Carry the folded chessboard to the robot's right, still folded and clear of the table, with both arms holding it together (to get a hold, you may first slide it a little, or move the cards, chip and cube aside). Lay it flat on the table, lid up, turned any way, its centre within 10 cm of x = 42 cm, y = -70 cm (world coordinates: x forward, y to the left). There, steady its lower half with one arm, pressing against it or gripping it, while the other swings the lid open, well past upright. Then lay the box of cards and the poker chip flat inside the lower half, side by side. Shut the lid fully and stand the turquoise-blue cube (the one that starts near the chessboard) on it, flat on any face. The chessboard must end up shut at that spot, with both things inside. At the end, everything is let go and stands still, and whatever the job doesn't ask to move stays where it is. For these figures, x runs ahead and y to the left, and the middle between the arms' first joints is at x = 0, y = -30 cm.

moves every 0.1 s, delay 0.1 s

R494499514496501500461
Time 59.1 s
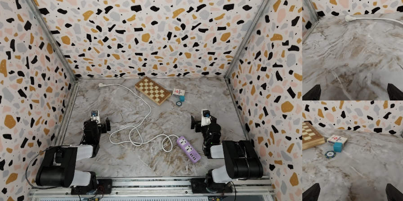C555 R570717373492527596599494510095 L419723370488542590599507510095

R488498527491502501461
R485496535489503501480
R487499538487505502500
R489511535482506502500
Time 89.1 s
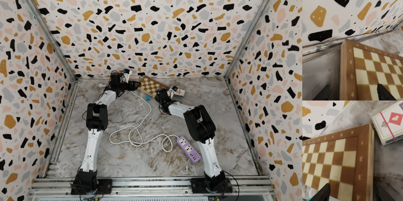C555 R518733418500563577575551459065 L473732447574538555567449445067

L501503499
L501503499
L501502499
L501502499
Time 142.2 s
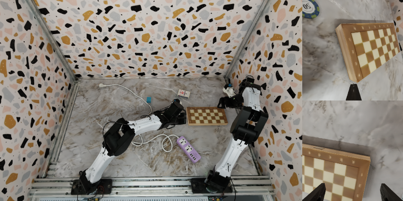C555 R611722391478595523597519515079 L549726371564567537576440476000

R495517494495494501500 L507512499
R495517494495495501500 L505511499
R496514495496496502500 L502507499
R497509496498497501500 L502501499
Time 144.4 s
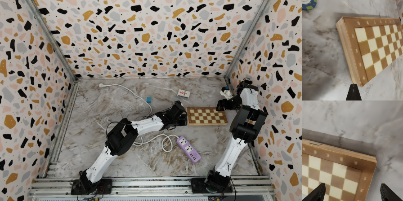C555 R610727390477596518596520520079 L551733370563569534577441476000

R498513501 L505506503501497498500
R497515500 L504503506502496498500
R497514499 L503501506502496498500
R498513500 L503502505502497498500
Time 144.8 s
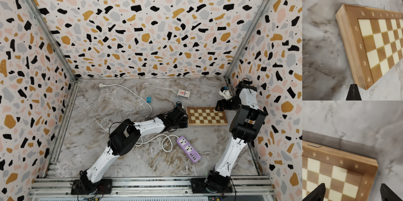C555 R609729390477595519596519521079 L552737370563569535577441477000

R498513500 L503502505501497498500
R497513500 L503504505501497498500
R497514499 L502506505501497499500
R498512499 L502503504
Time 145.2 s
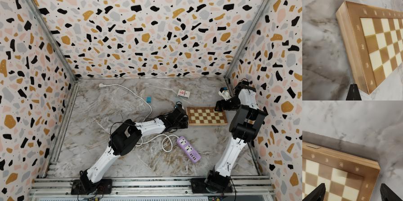C555 R608730390477595519596519521079 L553739370563569535577441477000

R499510499 L501499504
R500509499 L502495504502498498500
R499509499 L501495505501498498500
R499509498 L501495505
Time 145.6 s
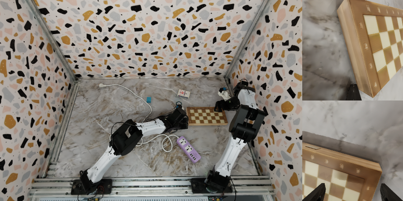C555 R608731391477595519596519522079 L553739370563569535577441477000

R499509498 L500496504
R499508498 L500497504
R500506499 L500498503
R500503499 L499498503
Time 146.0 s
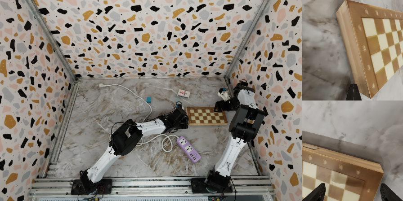C555 R608733390476596518596520521079 L554739370564568536577440477000

L499499502
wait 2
R497499500
R494499500500499500500
R489499500
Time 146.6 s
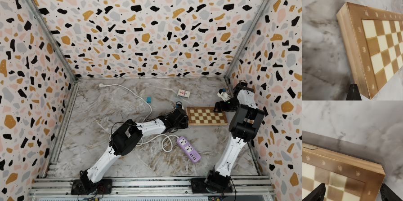C555 R607733390476596517596520521079 L554739371564568537577440478000

R485498501
R484497500
R483494500
R485494499
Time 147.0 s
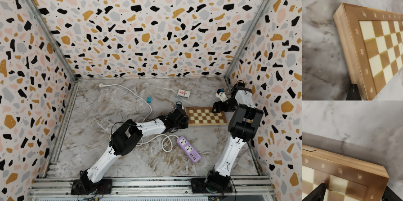C555 R605735390477596517596520520080 L554739371563568537577440478000

R486494499
R487491498501498501500 L501499499
R487488496503498501500 L501499499
R487482494506498500500 L501499499
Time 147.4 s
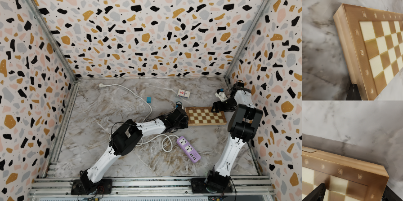C555 R605734391478596519596519520080 L553739371563568537577440478000

R488476493508498499500
R488468490511498499500 L501498500
R488462489513498499500 L501498500
R489458485516499498500 L502498499
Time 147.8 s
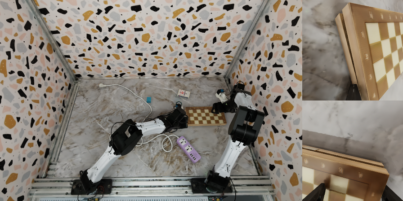C555 R604731388482595527597513520080 L553739371562569537578441479000

R489457483518499499500 L503497499
R489460478519499499500 L503497499
R489464476519498499500 L503497499
R489468474519498500500 L503497499
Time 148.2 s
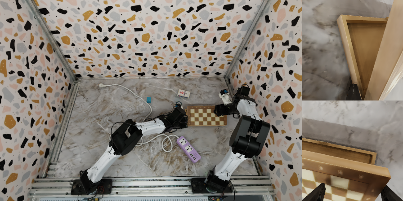C555 R605721381489590543598503519080 L553739371562569537578441479000

R488471473519497500500 L503497499
R488475472519496501500 L503498499
R487478471518496502500 L503498499
R487483470517495502500 L502498499
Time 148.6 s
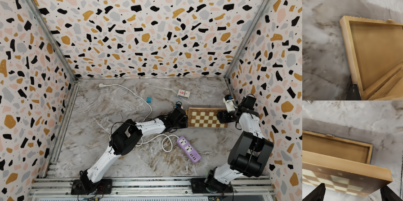C555 R605715370493582556599498515080 L553739371563569537578441479000

R487488469516495502500 L502498499
R487494468515494502500 L502498499
R488499468515494501500 L502498499
R488505470514494501500 L502499499
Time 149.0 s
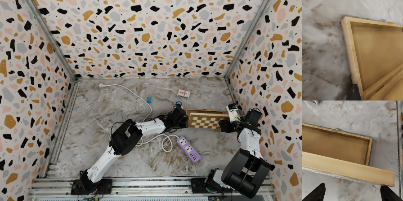C555 R604715358494575566599496513080 L553739371563568538577440479000

R489507472514495500500
R489508477514494500500
R490509481515494499500
R491506488514493499500
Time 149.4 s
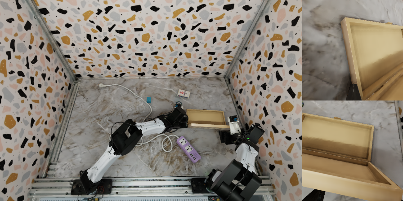C555 R604722347495569572599496511080 L553739372563568538577440478000

R491502494513493498500
R492494501511492498500
R492491504510493498500
R501490508508493498500
